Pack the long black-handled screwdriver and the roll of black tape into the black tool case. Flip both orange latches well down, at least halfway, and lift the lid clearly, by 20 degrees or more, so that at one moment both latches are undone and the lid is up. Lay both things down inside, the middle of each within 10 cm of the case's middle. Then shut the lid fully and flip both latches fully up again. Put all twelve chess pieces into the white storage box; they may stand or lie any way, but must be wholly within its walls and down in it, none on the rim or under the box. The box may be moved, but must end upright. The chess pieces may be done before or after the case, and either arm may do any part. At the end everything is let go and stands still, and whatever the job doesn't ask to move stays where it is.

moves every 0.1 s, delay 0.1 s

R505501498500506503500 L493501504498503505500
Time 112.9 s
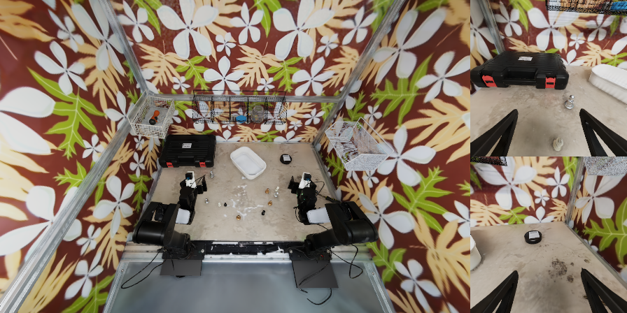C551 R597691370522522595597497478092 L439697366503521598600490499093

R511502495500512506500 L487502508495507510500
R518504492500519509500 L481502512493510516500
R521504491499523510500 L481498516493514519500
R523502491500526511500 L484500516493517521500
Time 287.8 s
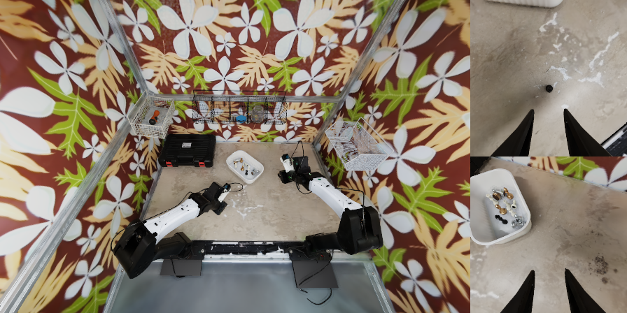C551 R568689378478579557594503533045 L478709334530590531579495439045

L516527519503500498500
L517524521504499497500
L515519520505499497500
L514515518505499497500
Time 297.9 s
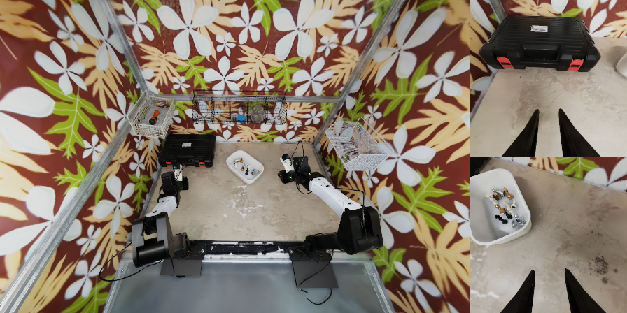C551 R568689378478579557594503533045 L419699367501557582600493503031

L499486501506504502500
L499487500506504502500
L498487500506503502500
L496487500506503502500
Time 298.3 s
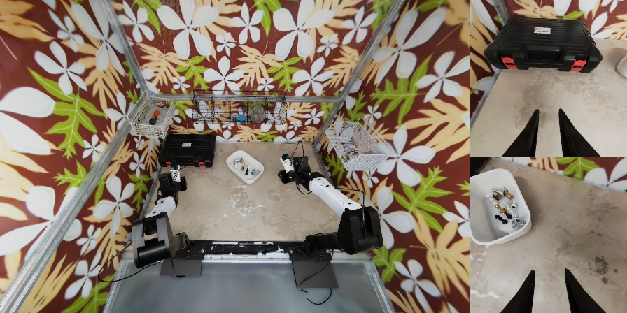C551 R568689378478579557594503533045 L416699366501556583600492504031

L496486500506503502500
L499486501506503503500
L503487502506504503500
L505487502505504503500
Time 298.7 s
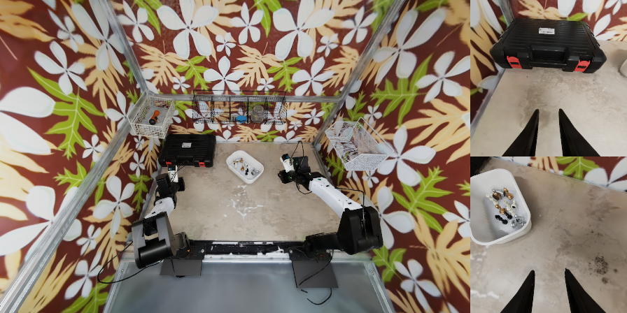C551 R568689378478579557594503533045 L414699366500555583600492505031

L505486502505504503500
L504486503505504503500
L504487503505504503500
L504489502504504502500
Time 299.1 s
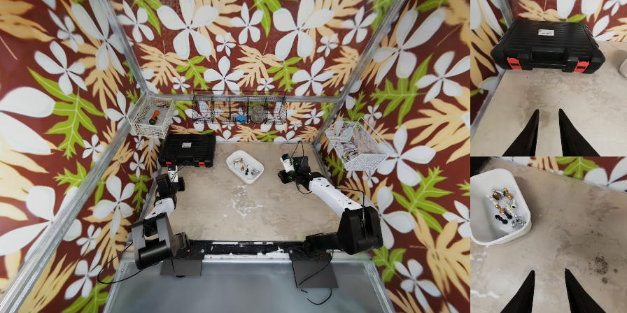C551 R568689378478579557594503533045 L415696366501553585600494503031

L503493501503503501500
L502497501
hold
hold
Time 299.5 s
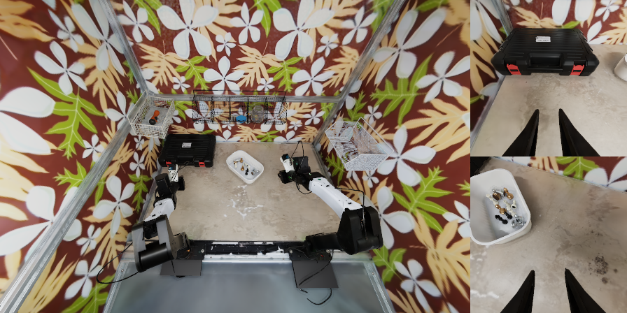C551 R568689378478579557594503533045 L415695367502551586600494500031

hold
L499502499
L499502499
hold
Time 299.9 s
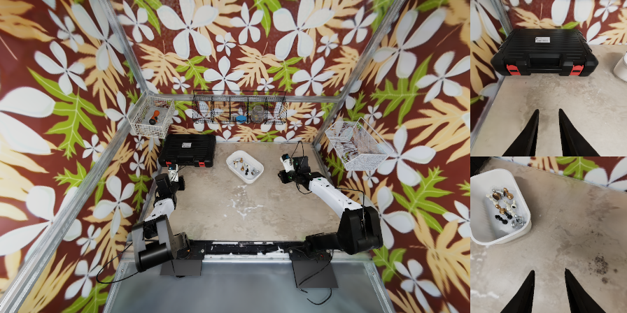C551 R568689378478579557594503533045 L416695367503551586600494500031

hold
hold
hold
hold
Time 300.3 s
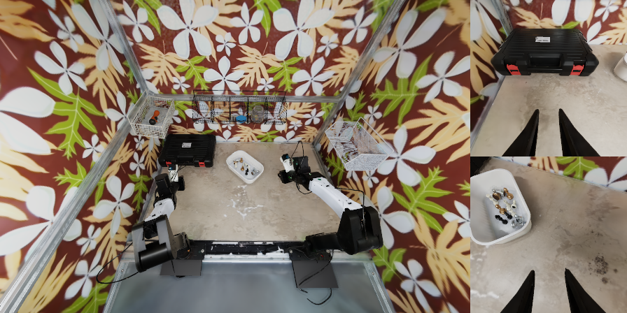C551 R568689378478579557594503533045 L415695367502551586600494501031

hold
hold
hold
hold
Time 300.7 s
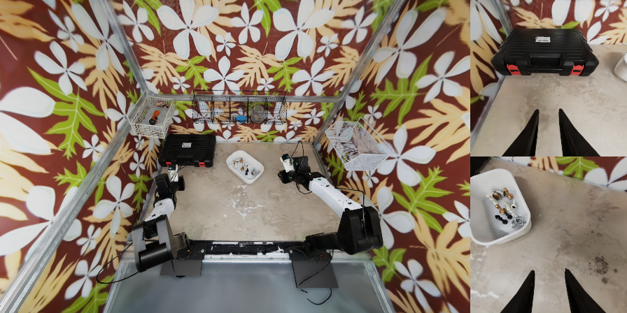C551 R568689378478579557594503533045 L415695367502551586600494501031

done
